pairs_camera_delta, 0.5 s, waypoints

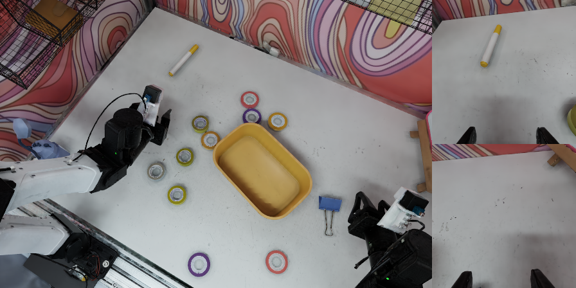R 356 132 650, 23 -61 76, 92 38 2, 48. L -148 -92 743, 29 -63 72, 91 41 -1, 48. Camera 742, -1 -37 -93

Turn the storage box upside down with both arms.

R: position x=-99 y=+0 z=-30 rotation rx=-29.7 ry=-12.4 rz=+17.4 grip=-6 | L: position x=+80 y=+30 z=-34 rotation rx=-31.3 ry=-8.0 rz=+16.1 grip=-6
